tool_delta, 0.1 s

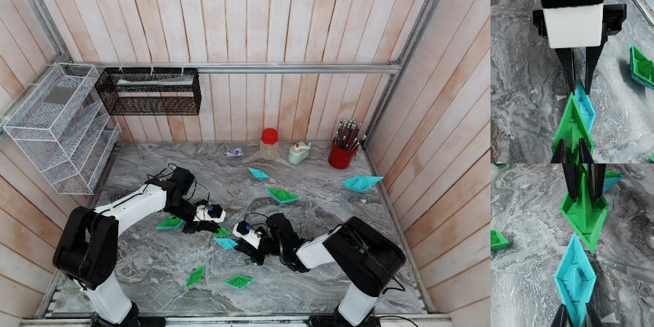R -27 856 377, -84 49 23, 29 4 96, 17. L -100 794 406, 71 68 -16, -25 4 -97, 8. Camera 901, 0 76 65, 100 1 0

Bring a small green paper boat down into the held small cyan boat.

R512502503501506495497 L507505507497505498497
